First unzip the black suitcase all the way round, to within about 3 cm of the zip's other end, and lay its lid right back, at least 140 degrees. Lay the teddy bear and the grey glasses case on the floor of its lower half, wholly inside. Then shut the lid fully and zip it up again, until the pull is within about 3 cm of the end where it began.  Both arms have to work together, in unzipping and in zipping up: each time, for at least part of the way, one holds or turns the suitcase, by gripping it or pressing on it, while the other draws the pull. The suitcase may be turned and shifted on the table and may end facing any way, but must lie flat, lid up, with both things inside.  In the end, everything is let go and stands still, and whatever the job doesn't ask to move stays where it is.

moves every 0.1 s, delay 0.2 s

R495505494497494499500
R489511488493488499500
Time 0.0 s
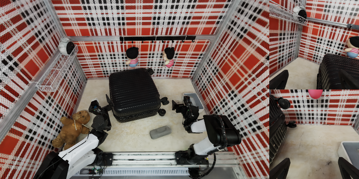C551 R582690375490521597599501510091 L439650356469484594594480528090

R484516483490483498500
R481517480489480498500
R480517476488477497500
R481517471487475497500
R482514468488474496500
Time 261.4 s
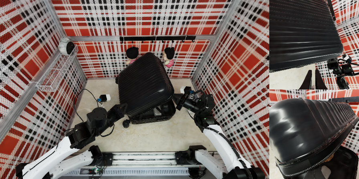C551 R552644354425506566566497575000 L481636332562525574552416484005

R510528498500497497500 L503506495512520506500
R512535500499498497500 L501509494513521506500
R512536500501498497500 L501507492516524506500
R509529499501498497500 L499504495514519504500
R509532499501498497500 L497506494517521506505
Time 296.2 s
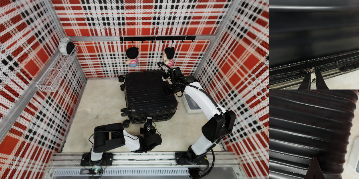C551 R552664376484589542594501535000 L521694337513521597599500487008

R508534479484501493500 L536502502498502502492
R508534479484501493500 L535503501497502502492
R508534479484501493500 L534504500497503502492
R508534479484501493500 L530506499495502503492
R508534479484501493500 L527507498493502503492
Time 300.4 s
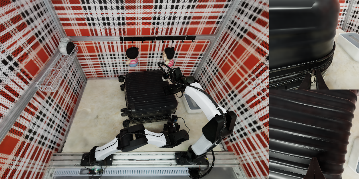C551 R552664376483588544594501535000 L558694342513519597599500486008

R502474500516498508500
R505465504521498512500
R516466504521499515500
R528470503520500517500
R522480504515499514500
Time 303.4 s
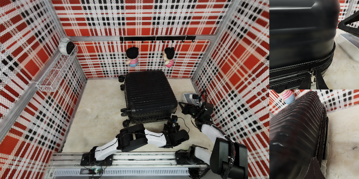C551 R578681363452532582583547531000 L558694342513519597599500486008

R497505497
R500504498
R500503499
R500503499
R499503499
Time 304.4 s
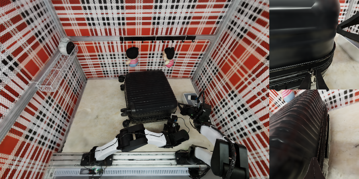C551 R577682362452532582583547530000 L558694342513519597599500486008

hold
R493500498500498501500
R485498497500496502500
R478494493502491503500
R476490491503488504500
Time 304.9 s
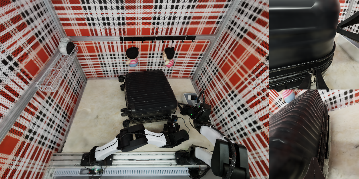C551 R575682362451532581582548532000 L558694342513519597599500487008

R472488489504485506500 L499501499
R468486487504482507500 L499501499
R466485485505484506500 L494502496498501500492
R463484484506486506500 L490503494497501501492
R459483481506486506500 L486503492496501501492
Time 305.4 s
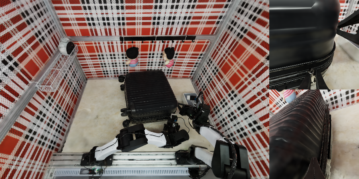C551 R574682362452531582583547530000 L558694342513519597599500487008

R457482479507485507500 L483503490496501502492
R455481479507484507500 L483502490496501502492
R454479479508483507500 L483502490496501502492
R453476480509483508500 L482502490496502502492
R452474480510483508500 L481501490496502501492
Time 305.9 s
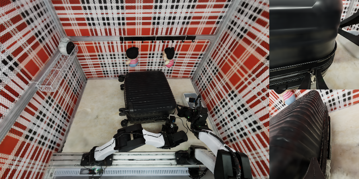C551 R571682358458529586585546526000 L554694340514523596599500485008

R451471480511483509500 L481501489496502502492
R451469480513484509500 L482501489497502502492
R452467480513485509500 L482501489497503501492
R453465481514485509500 L482500489497503501492
R454464482514486510500 L482499489498504501492
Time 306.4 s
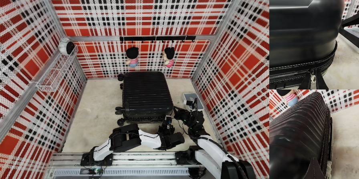C551 R565682354461525589585547525000 L547694337515526595599500484008

R456463483513488511500 L483499490498505500492
R457461483513490511500 L482499490499506500492
R457460483513491512500 L482498490499506500492
R458460484512492513500 L483498489499507500492
R459459486512492514500 L484498490499507500492
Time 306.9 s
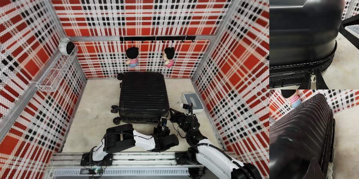C551 R557681350464521591585548523000 L539694334519528594598500480008

R459459486511493515500 L483498490500508500492
R458459487510493515500 L483497490500508500492
R457460487509494516500 L483497490500508500492
R456460487508494517500 L483497490500508500492
R455462488506494517500 L482497491501508500492
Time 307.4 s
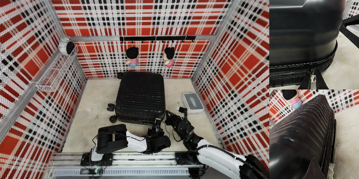C551 R551681346469519593585550518000 L532694331524529593597500474008

R454464489504493516500 L482497491501508500492
R453466490503493516500 L482497492501508500492
R451469490502494516500 L482498491501508500492
R451472491500494515500 L481498492501508500492
R451475492499495515500 L481498492501508500492
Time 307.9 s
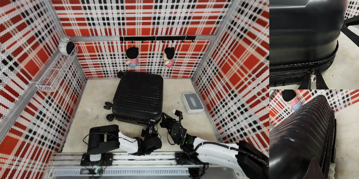C551 R543681341477518595585552511000 L522694329532529590594500467008

R452477492497495514500 L481498492500509500492
R452480492496496513500 L481498492500509500492
R453482493495497513500 L482498492501509500492
R455484493494498512500 L483498492501509500492
R456484494493499512500 L483499493501509500492
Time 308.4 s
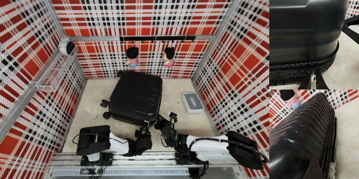C551 R534681338483522596585553503000 L513694327538529588592500461008

R456485495492499512500 L482499493501510501492
R456485496491498512500 L482499493501510501492
R456484497491498513500 L483500492500511501492
R456483497491497513500 L483501492500511501492
R456482498492497513500 L483501492501511502492
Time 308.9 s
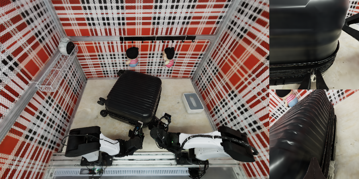C551 R526680336489529595585553494000 L504694327543529585589500454008

R458481499493497513500 L484501493501510501492
R460480500493498512500 L483501494501510501492
R473486501495499507500 L489501495501508501492
R483491501496499504500 L495501495501506501492
R492495501498499501500 L501500496501504501492
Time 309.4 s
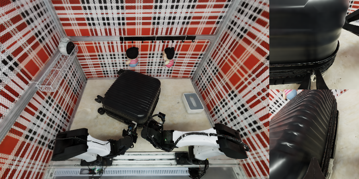C551 R518680335488538592586551490000 L495694326549530582586500448008

R495497501498499499500 L502500496501503500492
R497500501498499497500 L502500496501503500492
R499502501498500496500 L502500496501503501492
R501504501498500495500 L501500497501503500492
R503507500498500494500 L501500497
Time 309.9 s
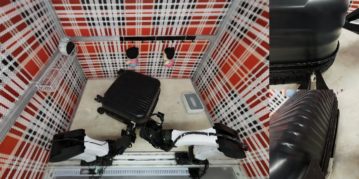C551 R518680334489538592586550490000 L495694326549530582586500448008

R505509500498500492500 L501500498
R506509500498500492500 L501500498
R506509500498500492500 L501500497
R506508501498501492500 L501500497
R506508501498501492500 L501500497
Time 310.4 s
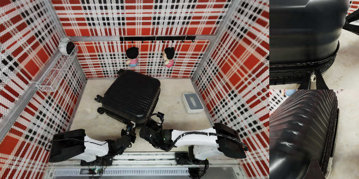C551 R518680334488539591586550490000 L495694326550529582585500448008

R505507501499501493500 L501500497
R504506501499501494500 L501500498
R503504501499501495500 L501500497
R502502501500501497500 L501500497
L501500497
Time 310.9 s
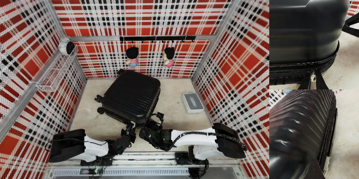C551 R519682334491541590589545489000 L495694326550529582585500448008

L501500497
R500498501 L501500497
R500498501 L501500497
R500498501 L501501497
L501500497
L501500497
L502500497
L501500497
R508497496501494497500 L506500498500505500493
R516494491502488495500 L511499498500508500492
R517495492503484494500 L509499499500504500492
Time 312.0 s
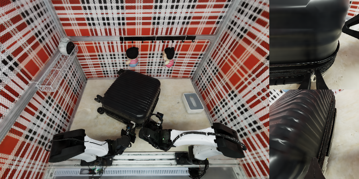C551 R519682334491542590590543489000 L495694326550529581585500447008

R509496495503482495500 L508500499500500500493
R499499499503482495500 L506500500500496500493
R496502500502482494500 L503501502500492500492
R495502500503481495500 L502501502500490501492
R495501500503481496500 L501502503500488501493
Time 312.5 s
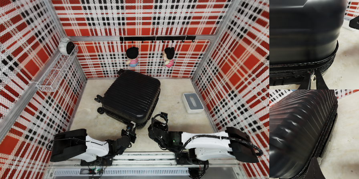C551 R526681333480539590593536505000 L496694326550528582585500448008

R495502500504481497500 L498502504500487501493
R494502500504481497500 L495502505500486501493
R494503501506477496500 L494503505500482502492
R494503502507473496500 L493503504501479502492
R494503502509469495500 L494503504501478502492
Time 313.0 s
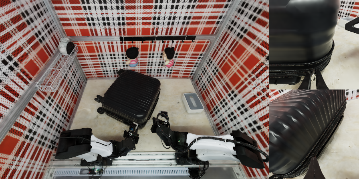C551 R527683335469538587593530520000 L499694325545529585588500453008

R490500501511466496500 L496503503501479502492
R487497499513464496500 L497503503500481503492
R486495497515463497500 L494503503500482503492
R487492496517463498500 L492504503500484503492
R487490495519463499500 L491504503500485503492
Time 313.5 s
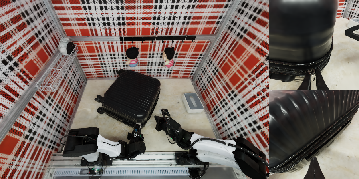C551 R532688340450537578586518547000 L503694324528531591595500470008

R488491495520464499500 L491503503500486503492
R489491493522464500500 L491503502500486503492
R496498496517470500500 L490503502499487503492
R501505499513476500500 L490503502499488503492
R500503497510482500500 L489503502500490503492
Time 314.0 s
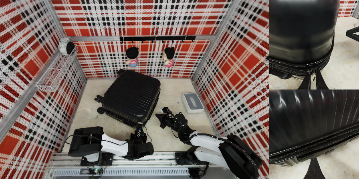C551 R535692346431531566570506571000 L504694324517533593598500482008

R495497492509485502500 L490503502499490503492
R491488489509488503500 L491502502499489503492
R491487489508490503500 L492502502498488503492
R493491490506492503500 L492502501498488503492
R494492490505493502500 L492502501497488503492
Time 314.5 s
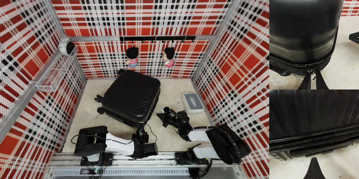C551 R537694347426530560563502577000 L505694325509537593600500491008

R495493491504494502500 L492501501496488503492
R496496492502495502500 L493501501495487503492
R497497494502496501500 L494501500495487503492
R498497496 L499500501495487502492
R500498499 L503499502495488501492
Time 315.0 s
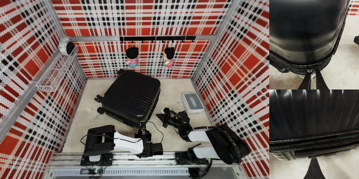C551 R535693345422527557559500581000 L507694325497541591600500503008

L501499501497492501492
L497500500498494501492
R504505499496507497514 L494500499498496501514
R506510497493512494506 L494500499498496501508
R509516496490517491505 L494500499499497501522
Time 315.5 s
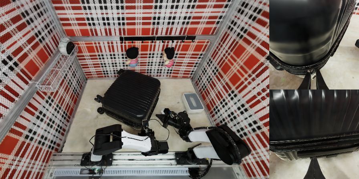C551 R535692345421525556558499582003 L509694326491543590599500510009

R511525496486520489500 L494498500500497502514
R511526497486520490505 L494495496501498503509
R511523497488518491505 L494494493501498504500
R510517497491515493500 L493495491500499505500
R509513498493513495500 L493495490500499505500
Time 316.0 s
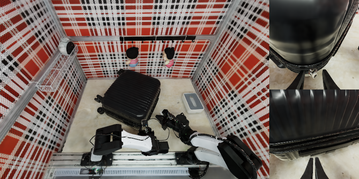C551 R534692342432534565569498573009 L508694325488545588599499514031

R507511498494511496500 L493496490500500505500
R506509497495510496500 L494496491500500505500
R505507497496509497500 L494496492500500505500
R505506498496508497500 L495497493501500504500
R506507500496507497500 L495498496501500504500
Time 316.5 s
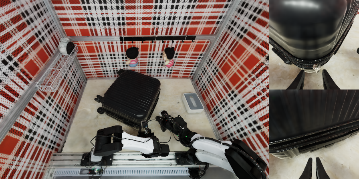C551 R535693340439537570575498567009 L507692322487545588599501515031

R506507501496506497500 L496500497501500504500
R504506502497504498500 L497500499500500504500
R503504502498503499500 L498500499500501503500
R502503502498503499500 L498500499500501503500
R501503501498502499500 L498500499501501503500
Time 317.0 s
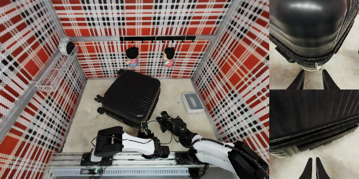C551 R536694340442540571577498564009 L507691321486545588599501516031

R500502501 L498500499501501503500
L498500499
R499498502
R498497501
R499497501
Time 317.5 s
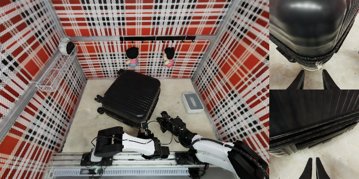C551 R536695340444542572578498562009 L506691320485545588599503515031

hold
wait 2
R496495493501505500500 L500488494499504501500
R492491486502510501500 L501476487498508502500
R491489482502513501508 L498462486497513502491
R499491487501518501508 L494450490495515502491
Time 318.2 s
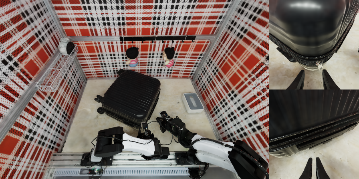C551 R533694337444541572578497563009 L507691319487544589599505512031

R506495493500520501505 L490450495494514502494
R506498492499521500506 L491453500494516503491
R504500489499522499506 L491459502493518505492
R503502489499521499500 L493463503492519504500
R504502491500520499500 L498466507493519501500
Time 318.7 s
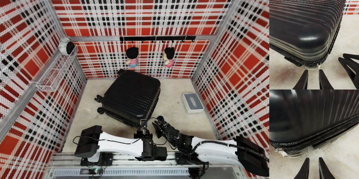C551 R527691329453541578585499552022 L504672316502548588600507493015

R506502493500519499500 L501472512494518500500
R504501492500517498500 L504476514494518500494
R502501491500516498500 L508475514494518498494
R499501489500515497500 L509473521495521496493
R497501487500515496500 L509472529495523494500
